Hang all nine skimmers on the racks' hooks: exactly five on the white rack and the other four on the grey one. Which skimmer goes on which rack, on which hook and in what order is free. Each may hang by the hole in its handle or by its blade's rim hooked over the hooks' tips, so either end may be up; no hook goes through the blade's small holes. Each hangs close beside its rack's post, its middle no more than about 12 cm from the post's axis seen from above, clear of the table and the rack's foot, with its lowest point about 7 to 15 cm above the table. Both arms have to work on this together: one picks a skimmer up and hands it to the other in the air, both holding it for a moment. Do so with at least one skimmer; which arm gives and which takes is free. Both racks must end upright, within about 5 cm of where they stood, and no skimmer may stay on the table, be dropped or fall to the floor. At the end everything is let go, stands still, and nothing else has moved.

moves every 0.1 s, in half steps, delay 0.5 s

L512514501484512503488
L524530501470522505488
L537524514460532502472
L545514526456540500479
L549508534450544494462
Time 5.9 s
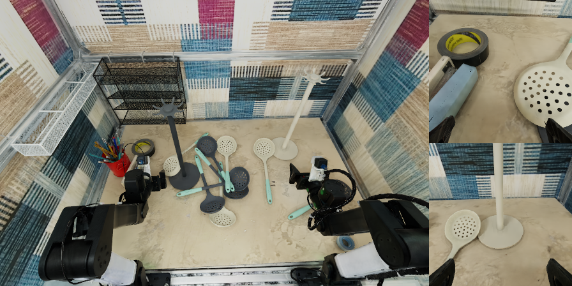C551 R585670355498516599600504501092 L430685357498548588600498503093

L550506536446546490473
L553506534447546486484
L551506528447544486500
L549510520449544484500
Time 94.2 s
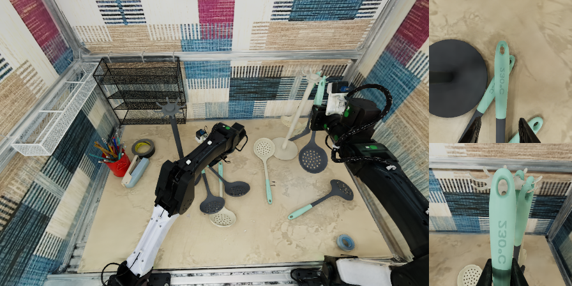C551 R583611375500524597600499500017 L489682370460586532571507570038

L502494502
L502494500
L502492502
L502492500
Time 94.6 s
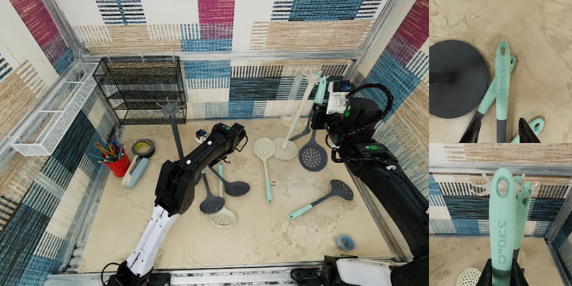C551 R583610375501522598600499500017 L489682370460586532571507570038

L500492500
L500492500
L500492500
L500494500
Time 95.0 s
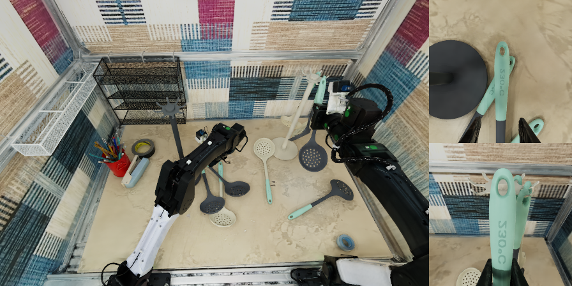C551 R583611375501522597600499500017 L489682371460585533571507570038

L500496500
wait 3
R500504508502500502490 L504506506500500496500
R499508516504502504490 L507512512500502490500
R499512522 L513516519501504484500
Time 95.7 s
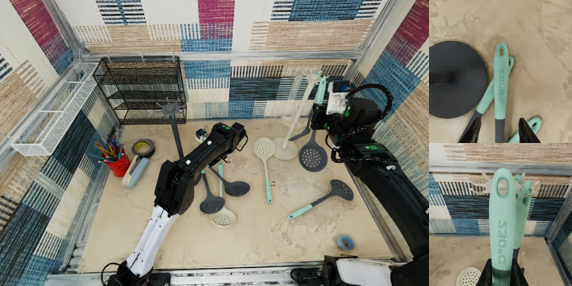C551 R583611375501523597600499500017 L489681371460585534571506570038

R499512528 L515522521501506480500
R501514532 L509524518499506482500
R501514530 L497524518499504484500
R501514530 L489524518497504484500
R501512530 L487526515497504486500
R493508528504492500490 L489528516497504488500
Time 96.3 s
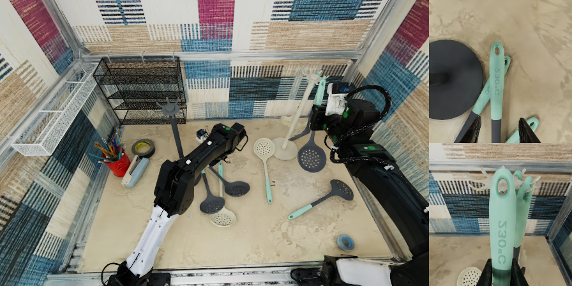C551 R583612376501523597600500499017 L490682371463586535572503569038

R485506525506482500490 L493530514496502490500
R489502520508476500490 L493534512496502492500
R497498516510472500490 L494536510496502494500
R501500514510472498490 L492534508494500496500
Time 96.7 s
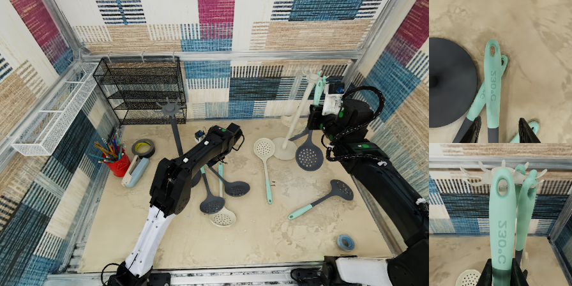C551 R583615379501523597600500499017 L489686373467588535574501568038

R501498514510470496490 L494528508494500496500
R499500512510468496490 L494526506494500496500
R499500512510468496490 L494532504494500498500
R499500512510468496490 L494532502492500498500
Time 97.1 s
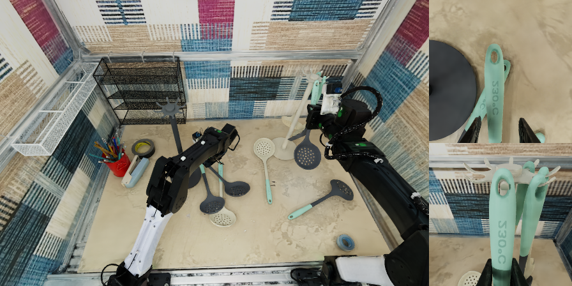C551 R582616381495522597600502505017 L487690374469589534574500567038

R499500512510466496490 L496530500492500498500
R499500512510466498490 L496528500492500498500
R502498510512466499490 L496528500492500498500
R500492510512464499490 L498528498492500498500
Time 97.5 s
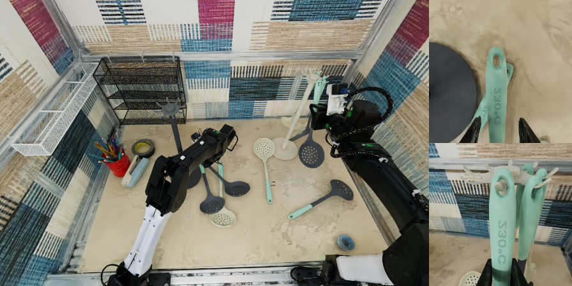C551 R585616382483519597599503516017 L485691375469589534574500568038

R500488510514464497490 L498530498492500498500
R499486512514464497490 L498528498494500498500
R501486512514464499490 L498526498494502500500
R501486512512462499490 L500524498
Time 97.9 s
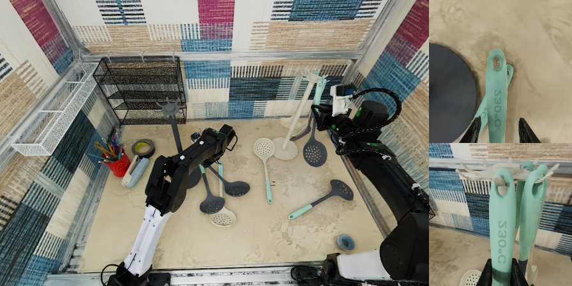C551 R587618383471517594596503529017 L485691375469589534574500568038

R504486510514462499490 L500518496
R505486512512470499490 L500510498498500500462
R506488510510476498490 L500500500500500500462
R505488512508484498490 L500496500502500500482
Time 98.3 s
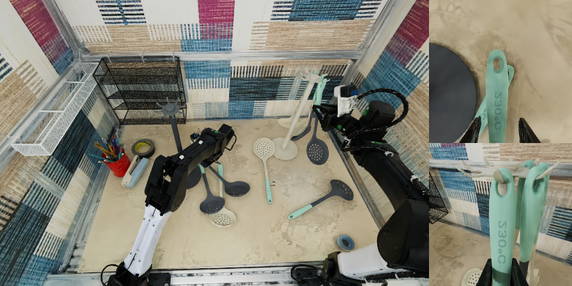C551 R588619384457513589590504543017 L485692375471590533573499568038

R509490514508488496490 L500496500502500500483
R513492517508490496490 L500496500502500500483
R515492515508492496490 L500496500
R513494513506496496490 L500494500
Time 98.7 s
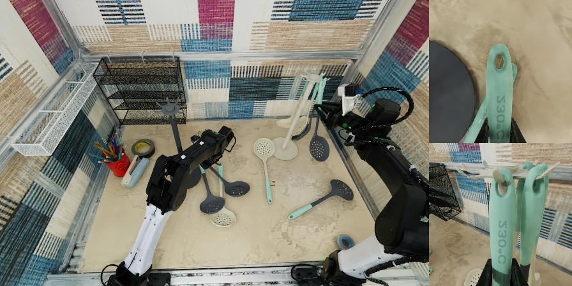C551 R590619386444510583583504555017 L485695375471590531574501567019

R508494508506498498490 L500494500
R506492508506498496490 L500494500
R506492508506498496490 L500494500
R506496508 L498494500
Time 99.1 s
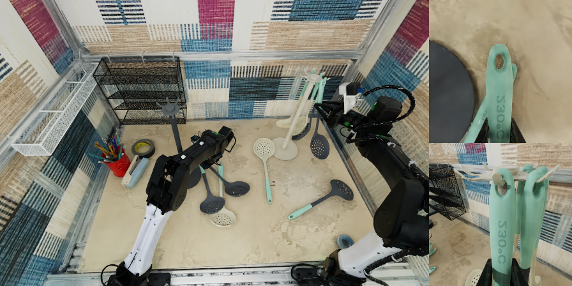C551 R591619387440508579580504560017 L485695375471590531574501567019

R506496506 L498494500
R504498504 L498492500
R502498502 L498492500
L498492500
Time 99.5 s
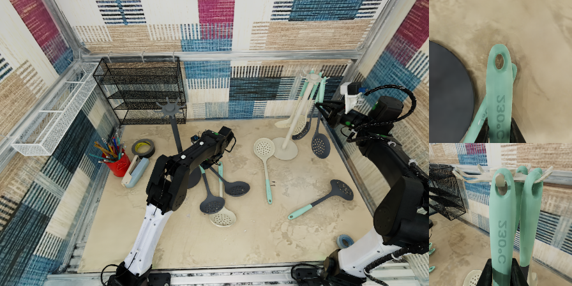C551 R591618387439507579579503561017 L485696375471590531574501567019

L498494500
L498494500
L498494500
L498494500
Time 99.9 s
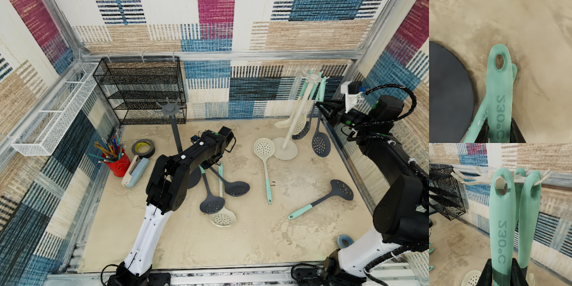C551 R592618388439507579579501561017 L485696375471590531574501567019

L500494500
L498494500
L498494500
L498494500
L500494500
L502496502
L502496502
L502496502
L504498502
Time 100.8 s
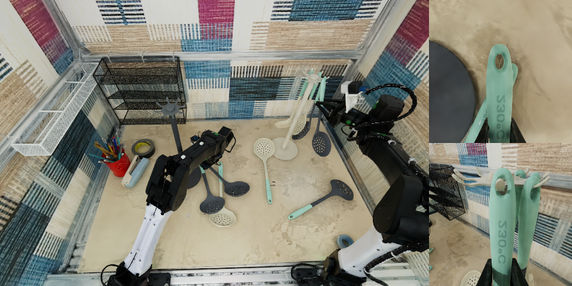C551 R592618388439507579579501561017 L484696375470590531574501567018

L504498502
hold
hold
R500500500500500500515
R500500502500500500515
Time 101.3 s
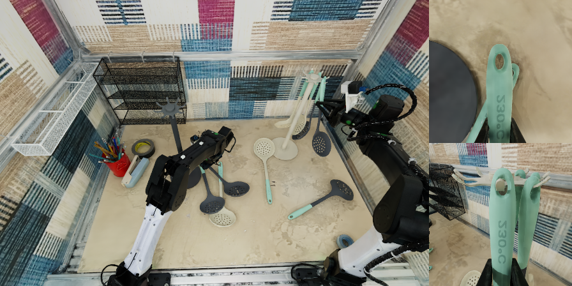C551 R592618388439507579579501561017 L484695374470590531574501567018

R505500488500498500513 L496486492494500502490
R509500476498494500500 L489470481488500505490
R522502457498492502505 L489438479486502507490
R529500439498492502505 L491416480486506507490
R536502422496494502508 L507390484492526504490
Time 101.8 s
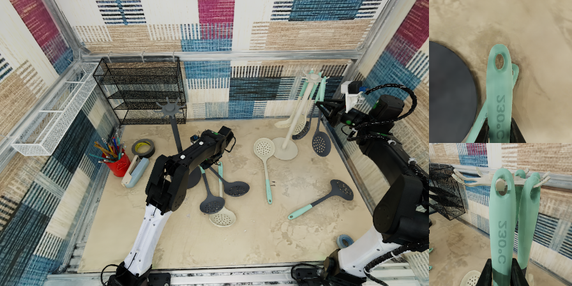C551 R592618388439507579579501561024 L484695374470590531574501567018

R536496412496494502505 L519380487494546504490
R536490418498496500500 L521384467492568506490
R533492427498500500500 L526386451494582506490
R514502451 L523404429490594508490
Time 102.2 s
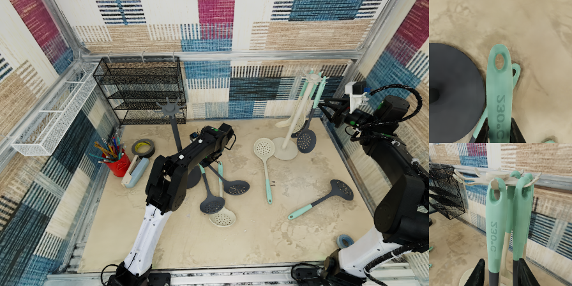C551 R596618386438506578579500562033 L484688374469590529574504567018

R497510468494496504500 L523422423490598510490
R485512479494494504500 L523434431496600508490
R485512483494496504500 L525438435500602504490
R487512483494496504500 L527430439510602496490
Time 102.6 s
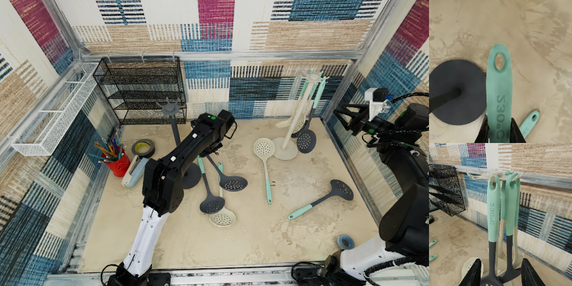C551 R605615376440506580580499560039 L484670373473590535585505552018

R487512485494496504500 L531416441519602489490
R489508487494498504500 L531406441531600479490
R492502492 L531398443537596470490
R494500496 L519388443548584458490
